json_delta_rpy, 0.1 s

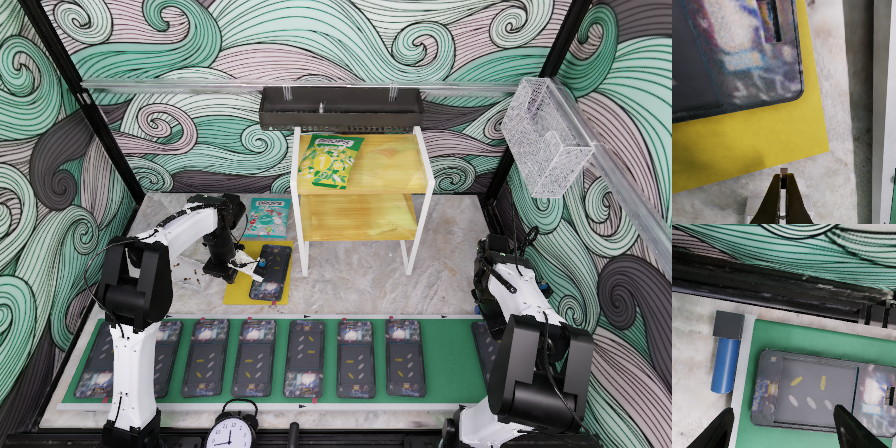R 254 -437 96, 1 -42 -91, -98 -16 6, 76. L 392 208 51, -10 1 -99, -96 27 10, 4. Camera -130 -60 887, 65 -1 -76, 0 -100 1

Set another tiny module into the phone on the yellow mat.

{"left": {"position": {"x": -6.9, "y": -19.5, "z": -4.6}, "rotation": {"roll": -0.1, "pitch": 0.0, "yaw": 1.2}, "grip": 0.01}}
